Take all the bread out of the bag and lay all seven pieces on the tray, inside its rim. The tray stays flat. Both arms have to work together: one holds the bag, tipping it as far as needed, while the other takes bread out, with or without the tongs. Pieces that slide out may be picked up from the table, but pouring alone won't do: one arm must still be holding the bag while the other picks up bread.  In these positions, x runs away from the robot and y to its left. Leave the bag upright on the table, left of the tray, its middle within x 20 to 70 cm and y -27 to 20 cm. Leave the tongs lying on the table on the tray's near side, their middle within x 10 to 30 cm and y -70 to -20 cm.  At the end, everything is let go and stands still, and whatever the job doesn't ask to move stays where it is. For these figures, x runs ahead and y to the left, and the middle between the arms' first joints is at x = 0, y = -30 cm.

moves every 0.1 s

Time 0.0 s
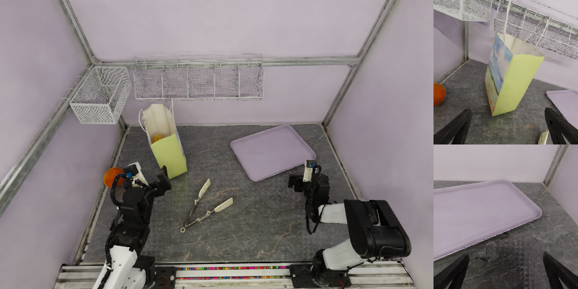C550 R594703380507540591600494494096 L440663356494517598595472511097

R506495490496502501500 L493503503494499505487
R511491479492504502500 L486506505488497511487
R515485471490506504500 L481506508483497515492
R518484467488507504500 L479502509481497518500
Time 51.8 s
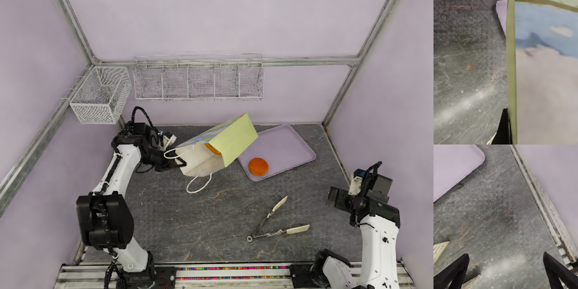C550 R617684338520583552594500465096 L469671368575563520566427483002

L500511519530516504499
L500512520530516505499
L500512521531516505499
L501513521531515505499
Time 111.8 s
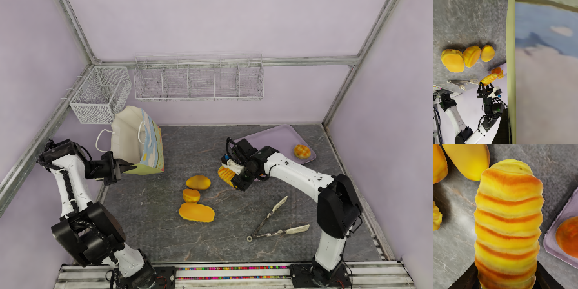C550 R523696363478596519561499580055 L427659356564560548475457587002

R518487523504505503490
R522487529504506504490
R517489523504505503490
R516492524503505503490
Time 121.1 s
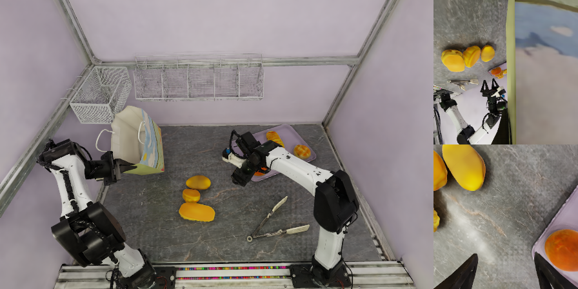C550 R522695369471594519554500584073 L427659356564560548475457587002

R476496467501489499500
R481497472501490499500
R481497471501490499500
R482497471501491499500
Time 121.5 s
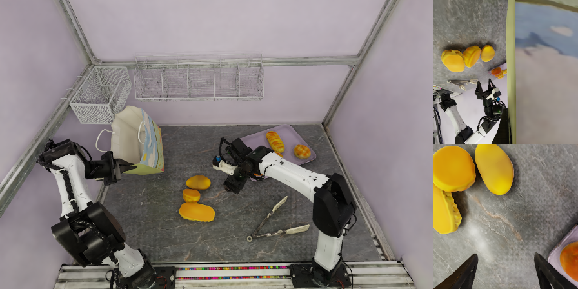C550 R513695360469594515544500590073 L427659356564560548475458587002

R478497466501489499500
R483497470501491499500
R483497470500491498500
R483497471500491498500
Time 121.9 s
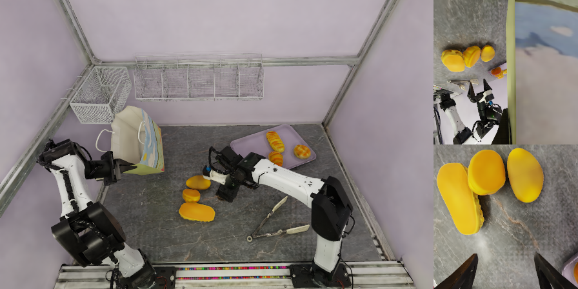C550 R505695350468594511534500594073 L427659356564560548475458587002

R480496469500490498500
R481496474501492499500
R483497479501493499500
R487500484501495499500
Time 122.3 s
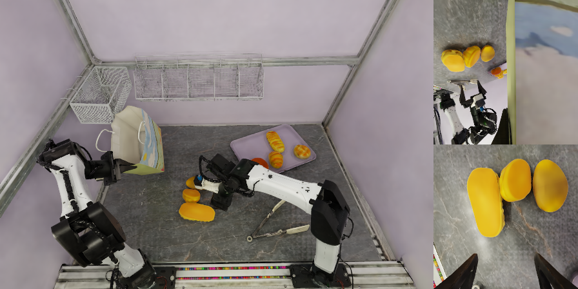C550 R499693342467594508524500597073 L427659356564560548475458587002

R488501486500495498500
R488503487500496498500
R491505489500497498500
R494507490500497497500
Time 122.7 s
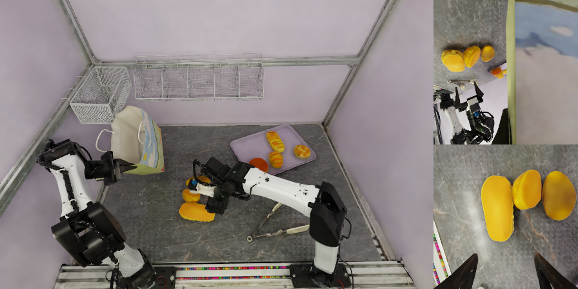C550 R495692337466594507520500598073 L427659356564560548475458587002

R495506492500498497500
R495506493500498497500
R495506494500498497500
R495506494500498497500
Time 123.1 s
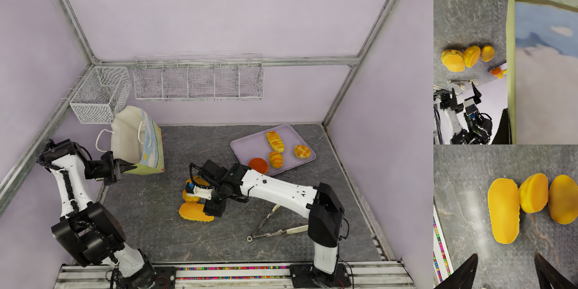C550 R493692335466594505517500599073 L427659356564560548475458587002

R497506495500498498500
R499506497
R501506499
R501506499
R501506499
R501506499
R501506499
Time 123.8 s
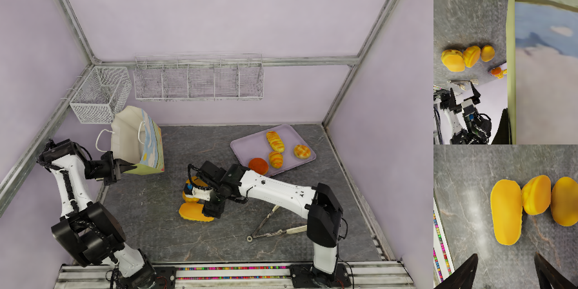C550 R492692334466594505516501599073 L427659356564560548475458587002

R501506499
R501505499
R501504500
R501503500
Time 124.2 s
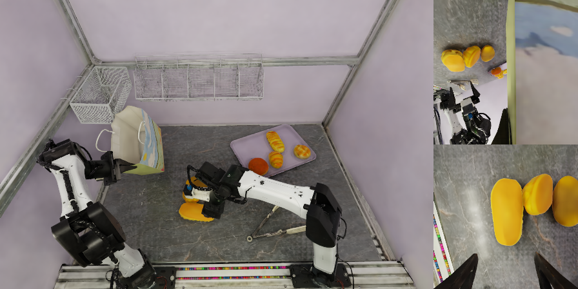C550 R492693334467594505516500599073 L427659356564560548475458587002

R501502500
R501502500
R501502500
hold
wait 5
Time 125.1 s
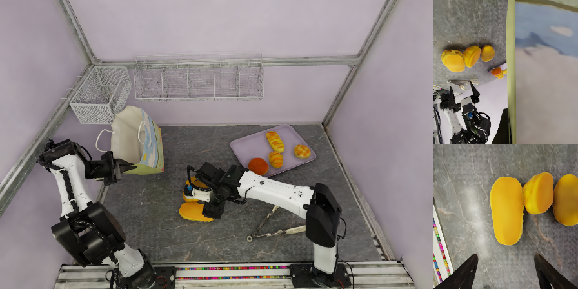C550 R492694334468595505516500599073 L427659356564560548475458587002

R492512503500499500520
R484525505500497500520
R478535507500496500511
R480527505501497501500
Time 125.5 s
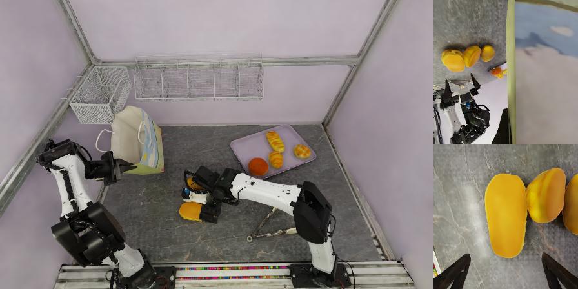C550 R489703335471596503514501599093 L427659356564560548475458587002

R483521504501498503500
R487515503502499504500
R490518503501499503500
R493521501
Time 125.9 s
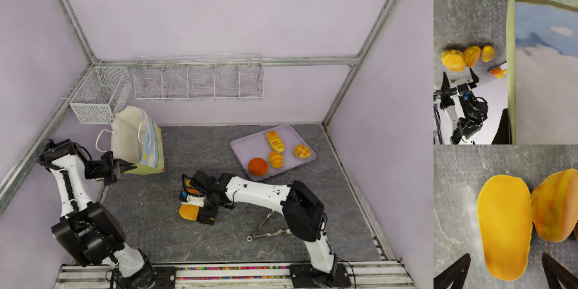C550 R486710336469595504513500599093 L427659356564560548475458587002

R494518501
R494509500
R494506500
R495505500
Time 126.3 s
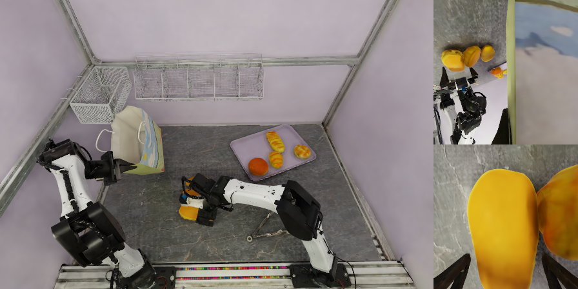C550 R485714337469595504513500599093 L427659356564560548475458587002

R496508499
R498510498
R497509498
R497508498
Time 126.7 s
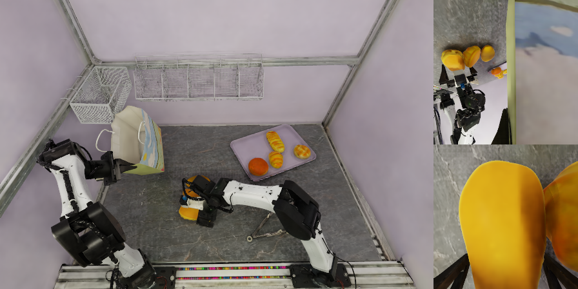C550 R485717337469595504513500599093 L427659356564560548475458587002

R496505499
R497503499
R498501499
R498500498
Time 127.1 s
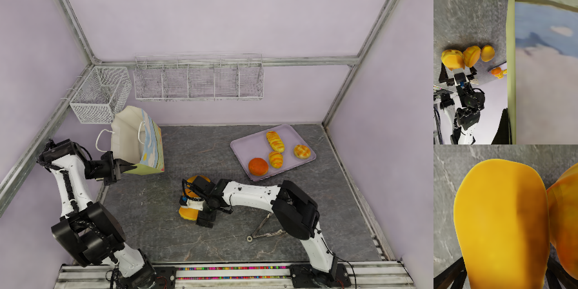C550 R485719337469595505513499599093 L427659356564560548475458587002

R498500498
R499499498
R499499498
R499500498
R499500498
R499500498
hold
R500500499500500500460
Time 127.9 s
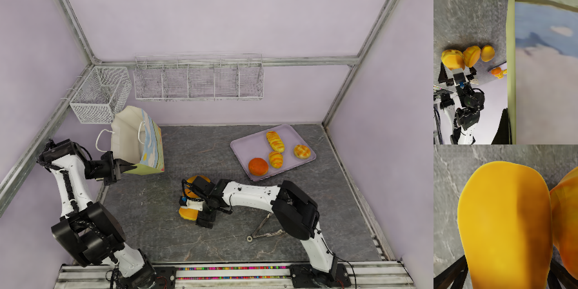C550 R485719336468595504512500599084 L427659356564560548475458587002

R500500500500500500460
R500500500500500500462
R500500500500500500482
R500500500500500500483
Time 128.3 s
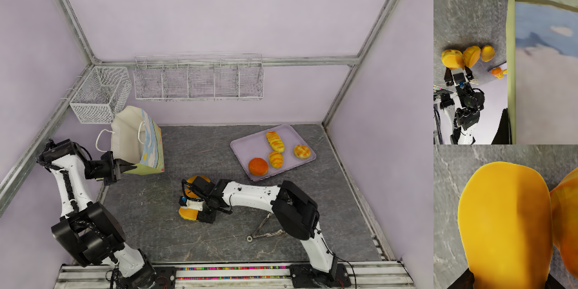C550 R484719336468595504512500599056 L427659356564560548475458587002

R500500501500500500483
R500500500500500500483
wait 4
R500477500
R500454500
R503433505
R504417510
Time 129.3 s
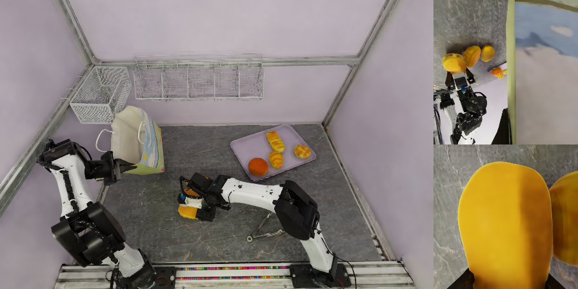C550 R484711336470595503512501599056 L427659356564560548475458587002

R516427519502507503490
R528441526502514503490
R530460525501515502490
R531472530502517501490
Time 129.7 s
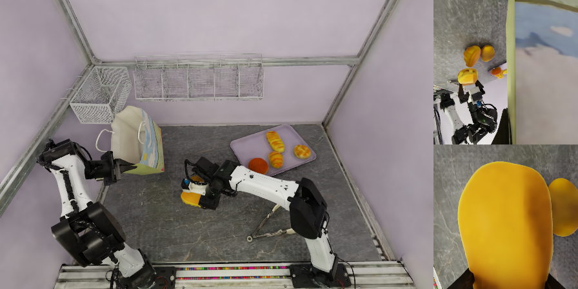C550 R489699343469595505521501598056 L427659356564560548475458587002

R531479531502518501490
R533481534503519502490
R536480538504520502490
R535478541505520503490
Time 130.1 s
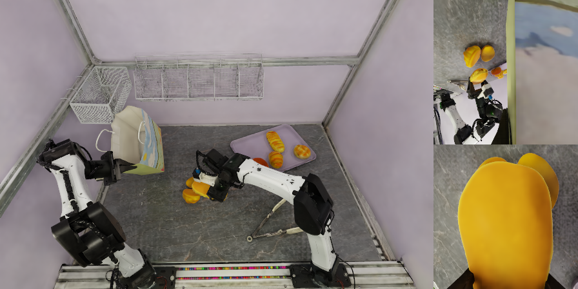C550 R498699352472596509537502593056 L427659356564560548475458587002

R531477541506520504490
R531478541506520504490
R531478540506520503490
R531478540506520503490
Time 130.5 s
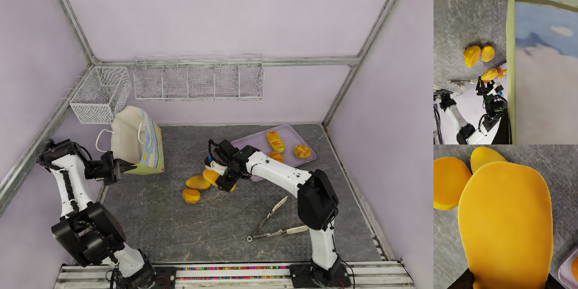C550 R508699363474595514553502584056 L427659356564560548475458587002

R532478541507520503490
R531478542507520503490
R530478542507520503490
R530478543507520503490
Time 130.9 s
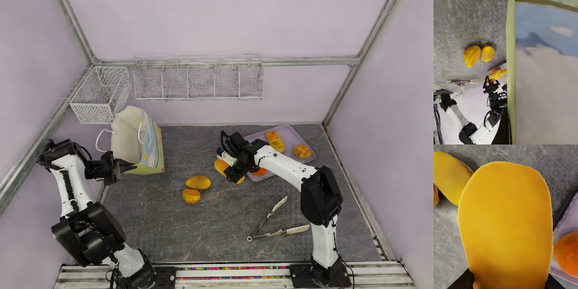C550 R518699373477595520568501573056 L427659356564560548475458587002

R529478545507520503490
R529480546507520503490
R530485546506520502490
R532490544505520501490
